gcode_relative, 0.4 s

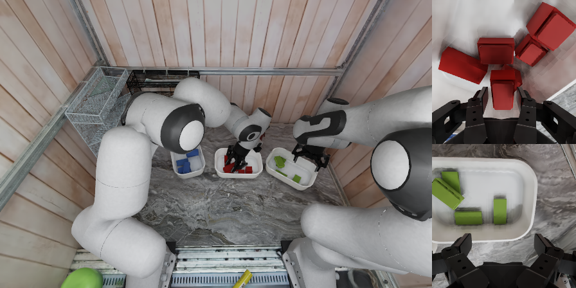R 342 -358 150, -15 1 -99, -60 -80 8, 85. L 398 -27 63, -21 38 -90, -88 -48 0, 40. Camera -125 58 879, 63 -1 -77, -1 -100 0

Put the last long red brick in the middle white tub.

T2 G91 G1 X-0.2 Y1.6 Z8.9 A0.2 B-0.2 C0.0 S40.2
